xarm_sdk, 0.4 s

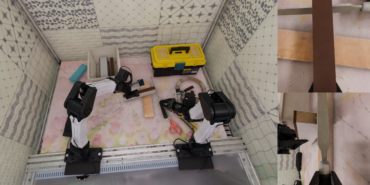R 290 -160 53, 49 79 -36, 3 -43 -90, 18. L 360 -2 56, 12 -63 -76, -98 -18 -1, 22. Camera -158 9 920, 52 -2 -85, -4 -100 0
right.set_servo_cartesian([289.9, -160.1, 52.5, -111.5, -13.6, -26.6])
right.set_gripper_position(164)
left.set_servo_cartesian([360.1, -1.9, 56.0, -179.6, -40.1, -79.6])
left.set_gripper_position(202)

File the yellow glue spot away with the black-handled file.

right.set_servo_cartesian([312.1, -150.3, 56.0, -110.7, -13.6, -26.8])
right.set_gripper_position(0)
left.set_servo_cartesian([359.6, -3.6, 55.0, -179.5, -40.2, -80.1])
left.set_gripper_position(0)
